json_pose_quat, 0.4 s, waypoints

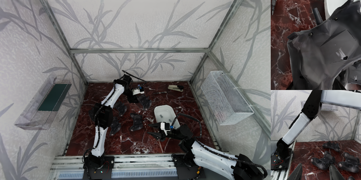R 144 -30 243, 18 98 9, 98 -19 4, 40. L 422 40 144, -2 -58 -82, -99 -10 10, 53. Camera -82 64 912, 62 -2 -79, -2 -100 0
{"right": {"position": [0.144, -0.030, 0.243], "rotation": [0.460, -0.509, -0.442, -0.578], "gripper": 0.040}, "left": {"position": [0.422, 0.040, 0.144], "rotation": [0.235, 0.716, -0.629, 0.191], "gripper": 0.053}}

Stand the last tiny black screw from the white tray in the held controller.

{"right": {"position": [0.144, -0.030, 0.240], "rotation": [0.460, -0.513, -0.442, -0.574]}, "left": {"position": [0.464, 0.038, 0.080], "rotation": [0.191, 0.747, -0.597, 0.222], "gripper": 0.012}}
